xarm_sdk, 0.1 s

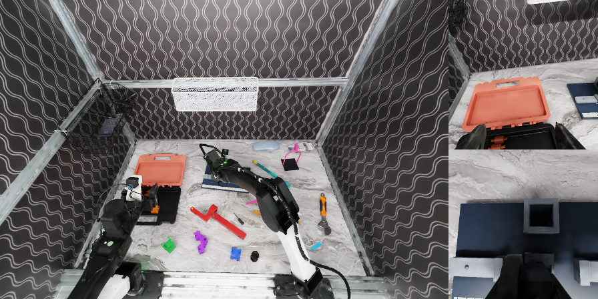R 453 -6 72, 55 0 -84, -9 -99 -6, 39. L 294 285 224, 98 -6 -20, -8 -99 -8, 69. Camera -82 -44 870, 66 4 -75, 3 -100 -3
right.set_servo_cartesian([452.9, -5.8, 71.9, -175.9, -32.8, -7.6])
right.set_gripper_position(352)
left.set_servo_cartesian([294.0, 285.0, 224.0, -158.7, -77.4, -25.1])
left.set_gripper_position(624)

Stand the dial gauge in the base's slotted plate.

right.set_servo_cartesian([452.1, -11.5, 68.5, -178.3, -33.5, -7.4])
right.set_gripper_position(0)
left.set_servo_cartesian([294.0, 284.8, 224.0, -158.7, -77.4, -25.2])
left.set_gripper_position(627)
